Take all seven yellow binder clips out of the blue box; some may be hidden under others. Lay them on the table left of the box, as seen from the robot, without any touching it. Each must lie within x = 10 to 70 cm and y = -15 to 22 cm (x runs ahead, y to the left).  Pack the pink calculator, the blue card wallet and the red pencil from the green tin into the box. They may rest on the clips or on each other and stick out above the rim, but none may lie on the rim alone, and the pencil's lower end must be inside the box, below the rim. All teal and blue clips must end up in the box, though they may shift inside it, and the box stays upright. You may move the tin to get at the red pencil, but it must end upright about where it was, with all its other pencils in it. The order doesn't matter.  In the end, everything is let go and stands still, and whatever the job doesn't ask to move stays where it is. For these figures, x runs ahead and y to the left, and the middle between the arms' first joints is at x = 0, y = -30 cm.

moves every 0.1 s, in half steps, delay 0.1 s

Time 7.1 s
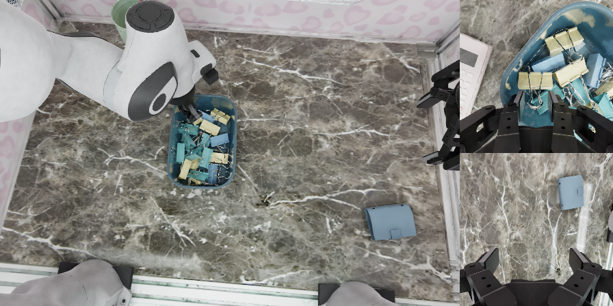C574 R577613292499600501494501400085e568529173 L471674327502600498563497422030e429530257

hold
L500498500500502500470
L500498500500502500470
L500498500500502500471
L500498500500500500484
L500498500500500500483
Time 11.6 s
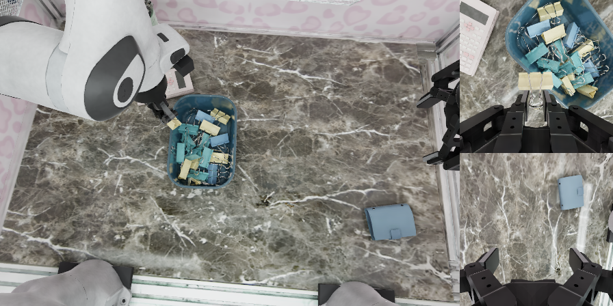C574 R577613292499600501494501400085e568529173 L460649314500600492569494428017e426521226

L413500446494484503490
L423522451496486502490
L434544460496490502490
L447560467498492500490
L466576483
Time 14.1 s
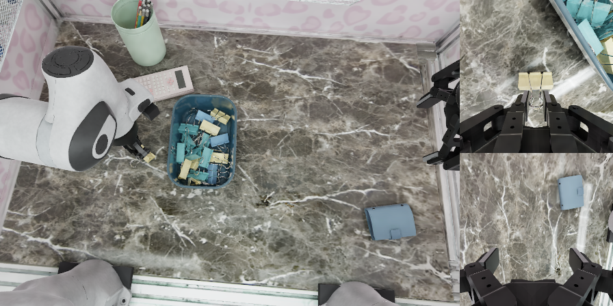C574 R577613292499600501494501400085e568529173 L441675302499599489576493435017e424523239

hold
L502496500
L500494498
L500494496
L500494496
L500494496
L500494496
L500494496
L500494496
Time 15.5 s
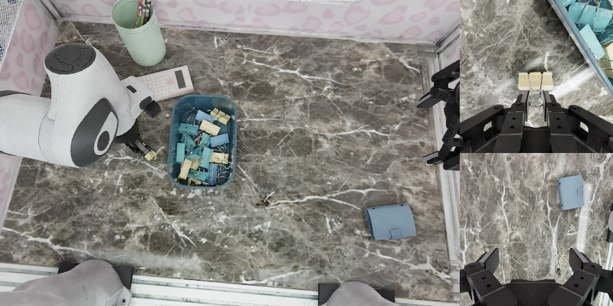C574 R577613292499600501494501400085e568529173 L442675303499599489576493436017e424523240

L497500492
L497500494
L500500496
hold
hold
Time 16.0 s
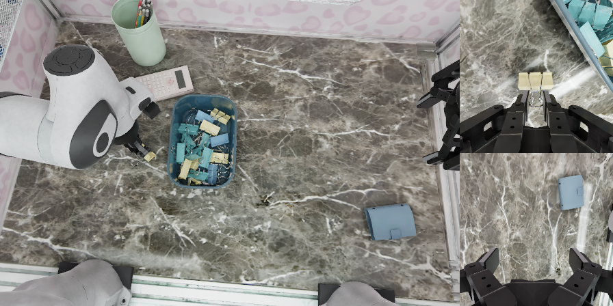C574 R577613292499600501494501400085e568529173 L442675303499599489576493436017e424523239

hold
L500500500500500500514
L500500500500500500514
L500500500500500500514
L500500500500500500506
hold
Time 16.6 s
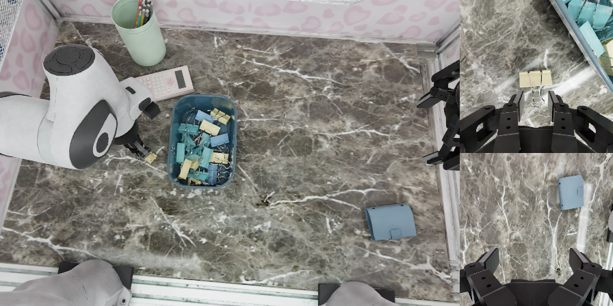C574 R577613292499600501494501400085e568529173 L442675302499599489576493435030e424523239

hold
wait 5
L502464504
L505428506
L538410525502496500530
L574402541508492499530
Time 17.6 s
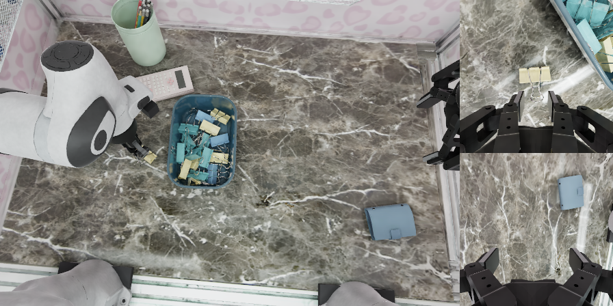C574 R577613292499600501494501400085e568529173 L441671302498599487576493436031e424522236

L599432549510490497529
L611468548508488497517
L608498544504488496505
L577514533499490494500
L578524537497492494500
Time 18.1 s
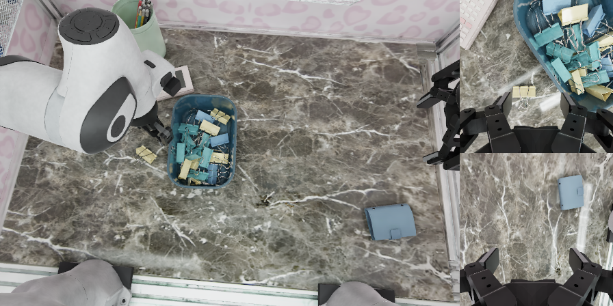C574 R577613292499600501494501400085e568529173 L456659309498600495580499440060e426521227

L582528545499490494500
L597530553502490496500
L581528547502494496500
L585530549502494496500
L581530549502494496500
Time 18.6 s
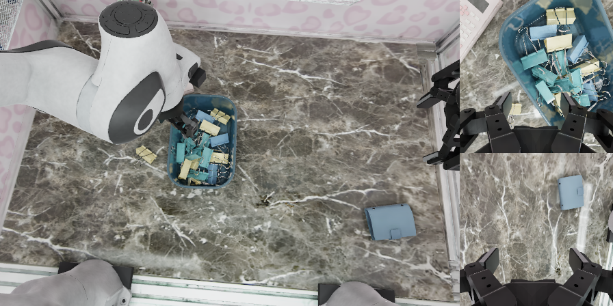C574 R577613292499600501494501400085e568529173 L468659313498600497584499445060e428522234

L581528549502494496500
L578528545502494496500
L564526538502496496500
L555526535
L549524532500498496500
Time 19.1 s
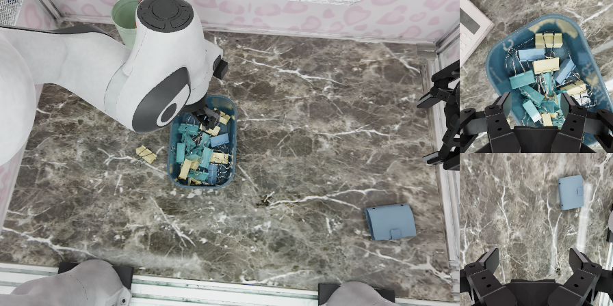C574 R577613292499600501494501400085e568529173 L478660318498600499586501449060e430524242

L545524530
L543524528500498496500
L541524526
L539524527500498496500
L539524527
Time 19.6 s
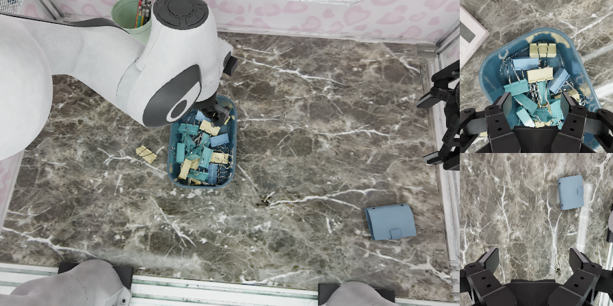C574 R577613292499600501494501400085e568529173 L483661320499600500587501450060e431525245

L534522525
L530522523
L524522520
L520522518
L520522518
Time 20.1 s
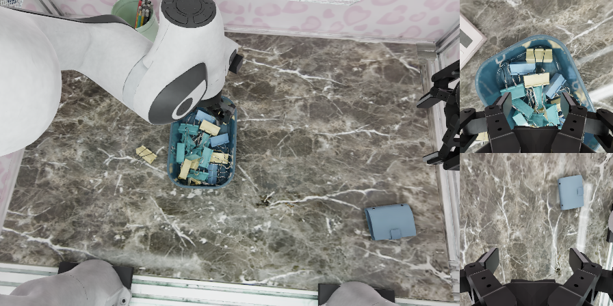C574 R577613292499600501494501400085e568529173 L485661321499600500587501451060e431526247

L518522518
L518520516
L513518511
L507514505
L502506502
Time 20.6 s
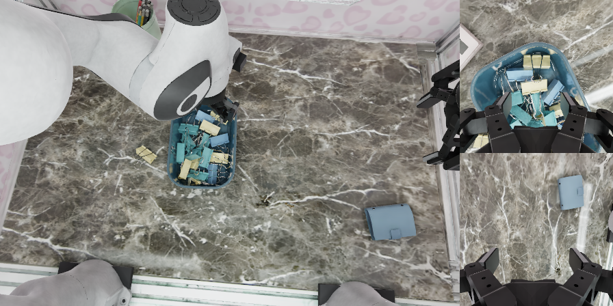C574 R577613292499600501494501400085e568529173 L488663323500600499587500450060e432527250

hold
L496494498
L496492498
L496492496
L496492496
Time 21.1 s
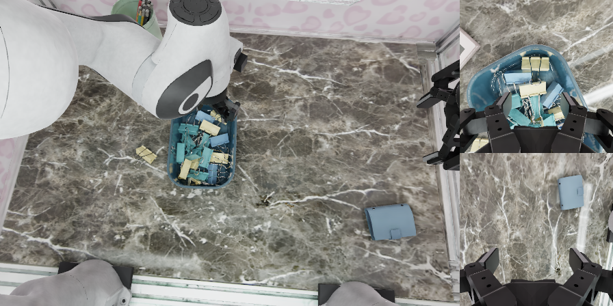C574 R577613292499600501494501400085e568529173 L488664323501600499587499451060e432528252

L496494496
L494494497
L494494497
L494494497
L496496496
L495498494
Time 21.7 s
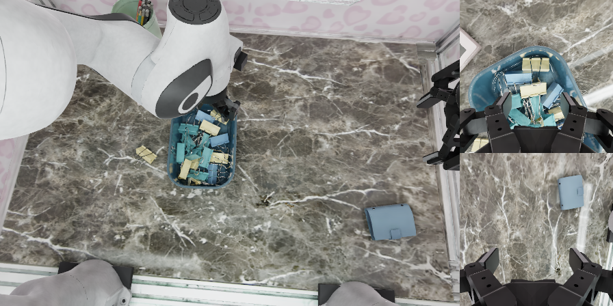C574 R577613292499600501494501400085e568529173 L488664324501600499587499451060e432528252

L493500493
L495502492
L495502494
hold
hold
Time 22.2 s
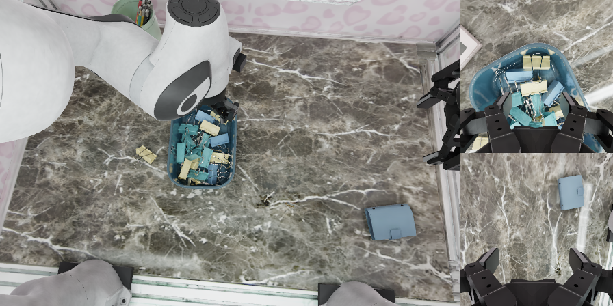C574 R577613292499600501494501400085e568529173 L488664323500600499587499451060e432527251

hold
hold
L505508506500500498470
L507518509500500498470
L509526515500500498471
L512536519500500498486
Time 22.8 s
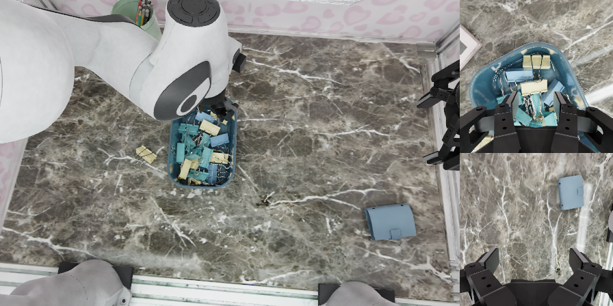C574 R577613292499600501494501400085e568529173 L487664323500600499587500450037e432528251

L514548519
L514556519
L516560517
L515558515
L517552514
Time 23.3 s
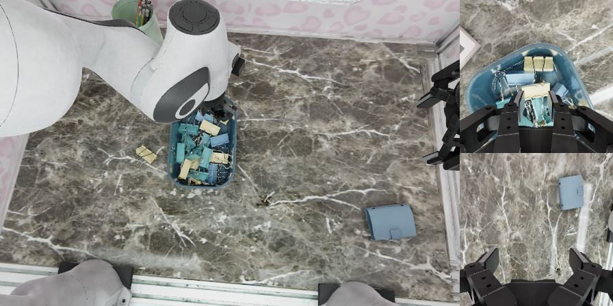C574 R577613292499600501494501400085e568529173 L487668324500600500587500450030e432529254

L517542514
L518536516
L518536516
L518536518
L518540518
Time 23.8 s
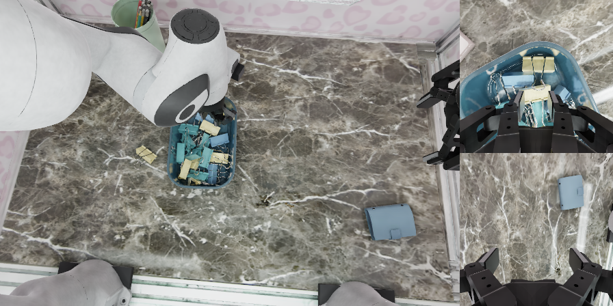C574 R577613292499600501494501400085e568529173 L487672323500600500587500450030e433531258

L518538516
L518532516
L518528518
L518522518
L518522518
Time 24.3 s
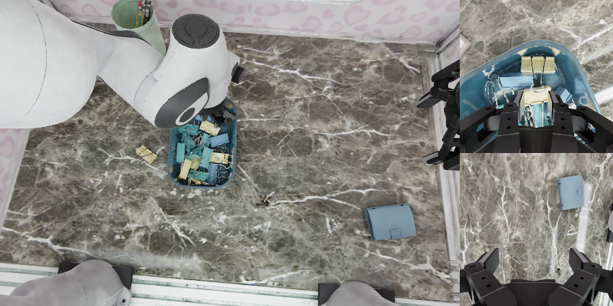C574 R577613292499600501494501400085e568529173 L487675323500600499587499450030e434532260

L518522518
L516520517
L511518511
L507510507
L502502502
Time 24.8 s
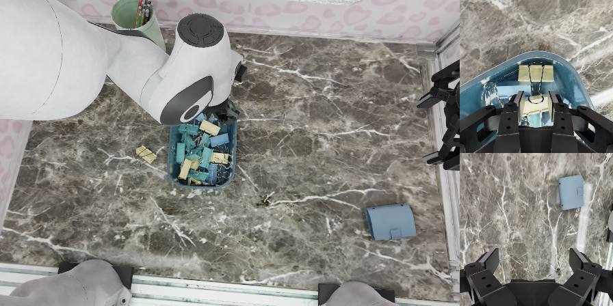C574 R577613292499600501494501400085e568529173 L489677325501600499587499450030e435534262

L498496500
L498492498
L496492496
L496492496
L496492496
L496492496
L496492496
L496492496
L496494496
L495496494
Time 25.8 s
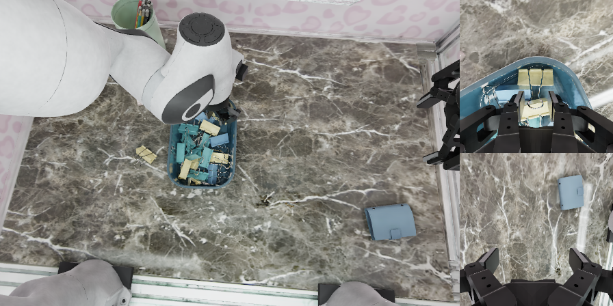C574 R577613292499600501494501400085e568529173 L490678326501600499587498451030e435534263

L495500492
L495500492
L497500494
L498500496
hold
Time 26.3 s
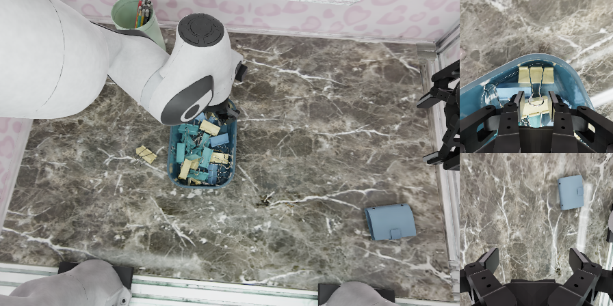C574 R577613292499600501494501400085e568529173 L489677326501600499587499450030e435534263

hold
hold
hold
L502500500500498500470
L502500500500498500470
L502500500500500500472
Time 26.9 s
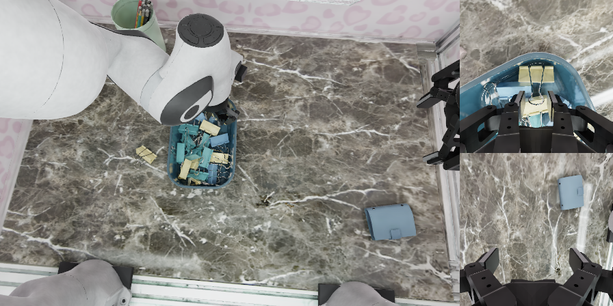C574 R577613292499600501494501400085e568529173 L489677325501600499587499451022e435534262

L500500500500500500484
L500500500500500500484
L500500500500500500484
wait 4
L498482500
L494464501
L488446501
L484434499
L478432496
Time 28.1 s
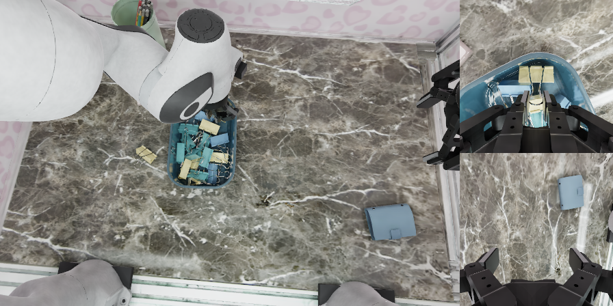C574 R577613292499600501494501400085e568529173 L488674326500600500588500452017e434532260

L471434493
L470442503
L473448512496504496490
L482444520496504496490
L490440523496504496490
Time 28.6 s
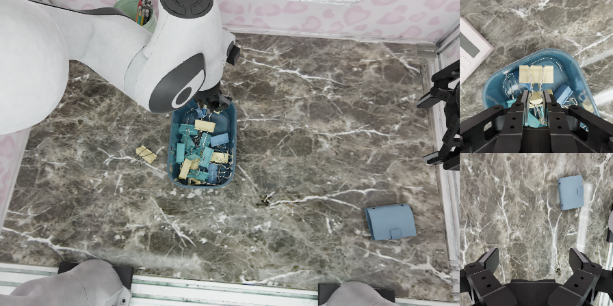C574 R577613292499600501494501400085e568529173 L484662327499600501588501453017e432527251

L500428520496504496490
L507418513497506494490
L511436509497506494490
L510460503497506494490
L508482501496504496490
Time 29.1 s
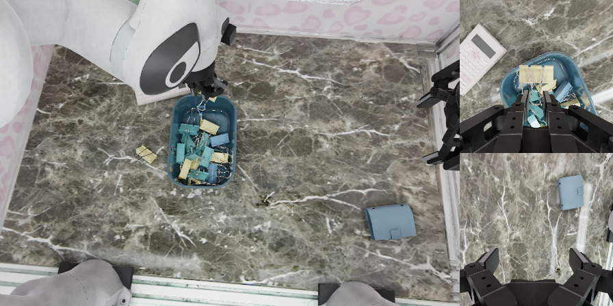C574 R577613292499600501494501400085e568529173 L482650330499600501588501453017e430525244

L508498501493504495490
L508502503493504495490
L509502505495504494490
L507502505496504496490
L507502507
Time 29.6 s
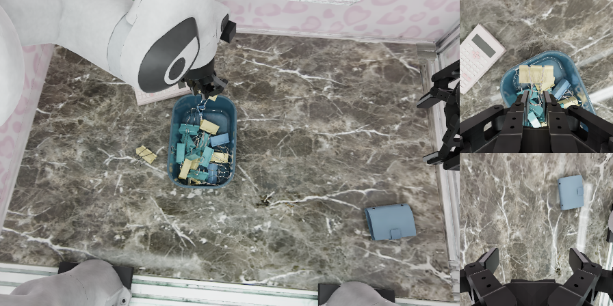C574 R577613292499600501494501400085e568529173 L482649329500600500588500452017e430524243

L507502505
L507504505
L506506503
L504506502
L502504502
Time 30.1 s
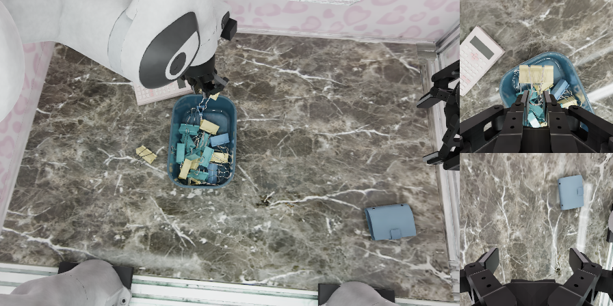C574 R577613292499600501494501400085e568529173 L483649330501600499587499451017e430524244

hold
hold
hold
hold
L476498478496500500490
L456498456490500501490
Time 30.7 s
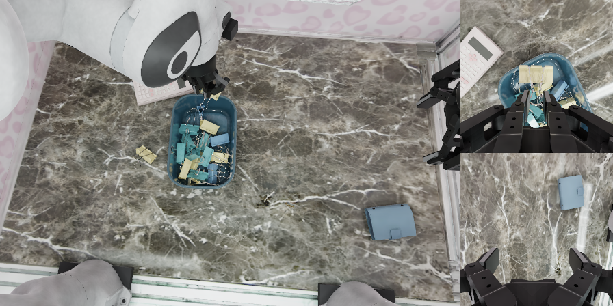C574 R577613292499600501494501400085e568529173 L484649330501600498587498451017e430525244

L449498450490500501490
L434494436490500503490
L425490425490500505490
L418488417490500505490
L414486411490500505490
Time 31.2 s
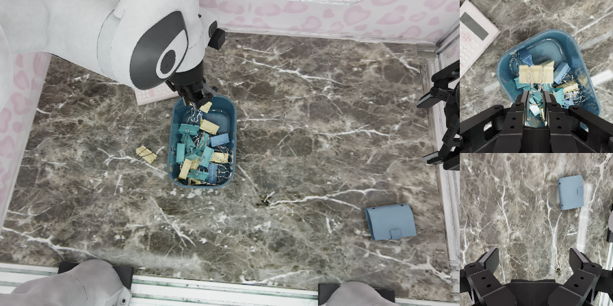C574 R577613292499600501494501400085e568529173 L477651322501599488587493451017e429524241

L412486412490500505490
L412488412490500503490
L412488412490498503490
L412490412490498503490
L414490413490498503490
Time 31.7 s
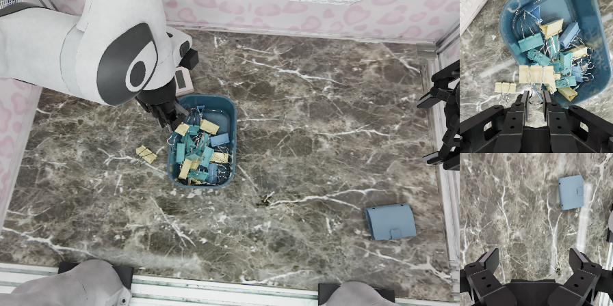C574 R577613292499600501494501400085e568529173 L464650309499598478587490451017e426522231

L416494413490500503490
L416496411488500503490
L418498413488498503490
L426520420490498503490
L433542428494498501490
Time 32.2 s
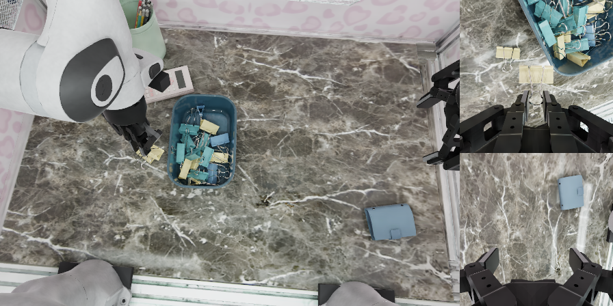C574 R577613292499600501494501400085e568529173 L450650296497594467587486452017e424521223

L442556435496498502490
L455572452
L469576471
L480578484
L487574491
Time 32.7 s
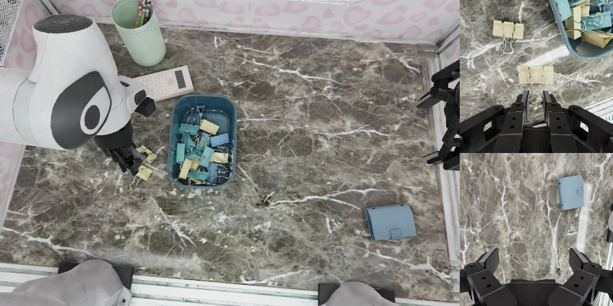C574 R577613292499600501494501400085e568529173 L443659287497593464587485454017e424521223

L489560495
L489552495
L488544497
L488538497
L486534497
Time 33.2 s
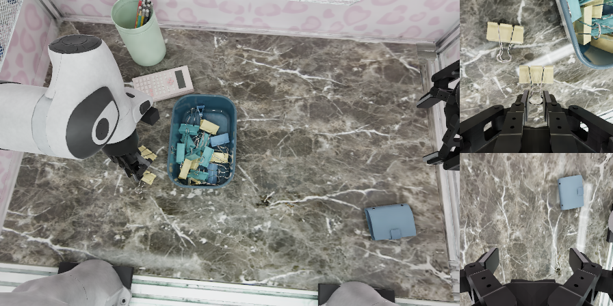C574 R577613292499600501494501400085e568529173 L443668286498593464587484454017e424521231

L486532497
L484532497
L484532497
L484530495
L484524495
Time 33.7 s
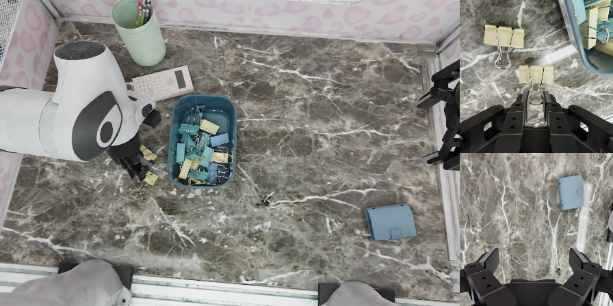C574 R577613292499600501494501400085e568529173 L444672286499593464588483455017e425522236

L484518495
L484514497
L484510497502504504490
L486510497
L489508495
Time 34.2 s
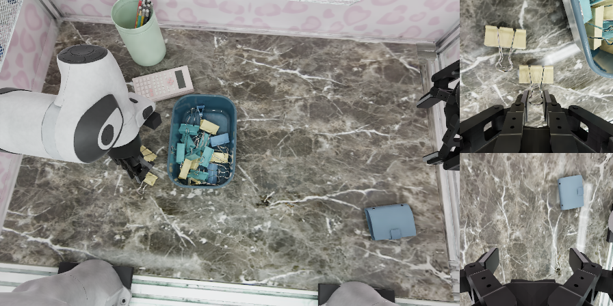C574 R577613292499600501494501400085e568529173 L443674286498593464587484453017e425522238

L494504497
L496502498
hold
hold
hold
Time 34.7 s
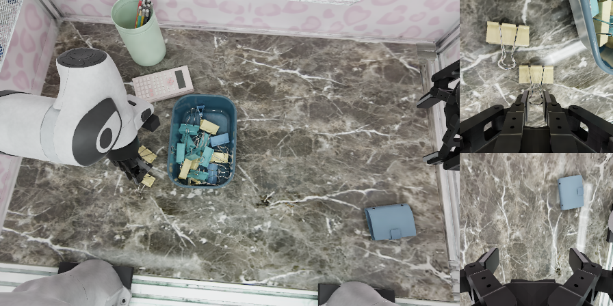C574 R577613292499600501494501400085e568529173 L441674286497593464587485453017e424523238

hold
hold
L502498500500498500514
L502498500500498500514
L502498500500500500514
L502498500500500500506
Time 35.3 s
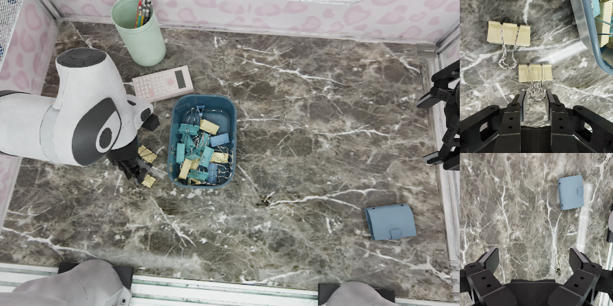C574 R577613292499600501494501400085e568529173 L441674286497593464587485453027e424523238

hold
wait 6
L503464508
L505430516
L523412532506508497530
L543404548512516495530
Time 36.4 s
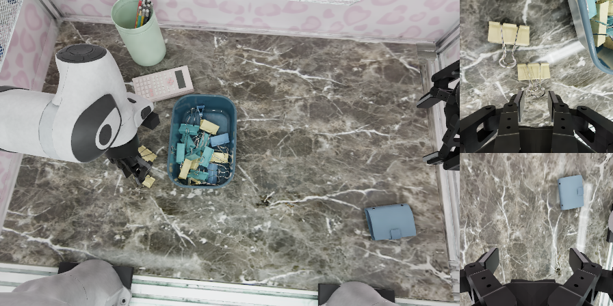C574 R577613292499600501494501400085e568529173 L442672287497593464587485453031e424522236

L561428555517526492529
L575456553519532490516
L564480538513530493500
L566498542513532491500
L567508550515536491500
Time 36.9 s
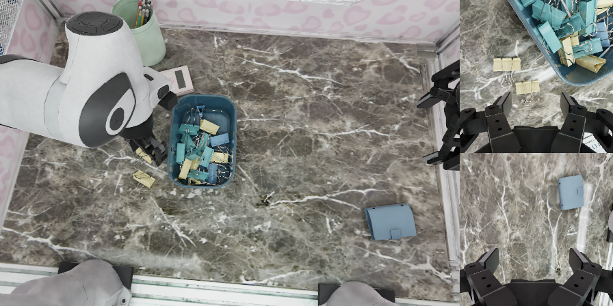C574 R577613292499600501494501400085e568529173 L453661297495597475580489441060e425521229

L561512551513534491500
L567516554513534493500
L574520558513536491500
L567518554511534493500
L567518552511534493500
